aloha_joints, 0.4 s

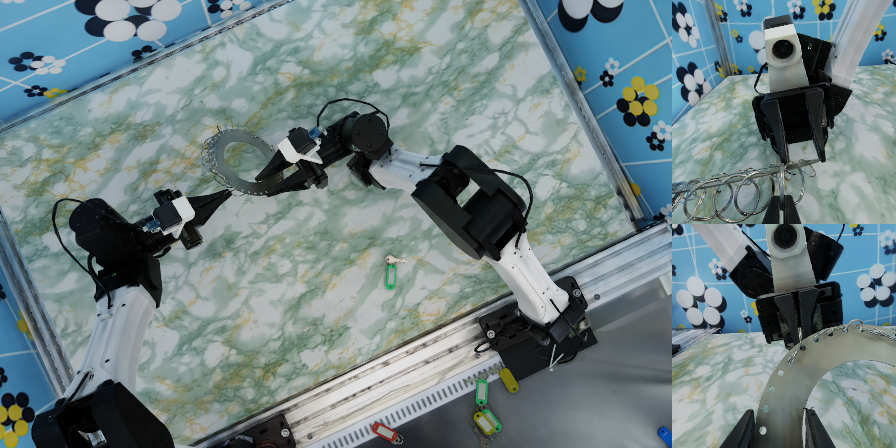R joints 22 148 85 84 -75 25, 420 39 109, -13 99 9, 99 14 -9, 27. L joints -3 121 68 23 80 36, 430 113 128, 9 -99 -10, -99 -8 -11, 2. Camera 281 -23 815, 4 -2 -100, -42 -91 0
[-0.053, 2.112, 1.185, 0.400, 1.394, 0.634, 0.02, 0.382, 2.575, 1.480, 1.459, -1.305, 0.439, 0.29]

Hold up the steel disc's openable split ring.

[-0.056, 2.106, 1.185, 0.396, 1.401, 0.638, 0.09, 0.385, 2.567, 1.473, 1.422, -1.313, 0.438, 0.00]
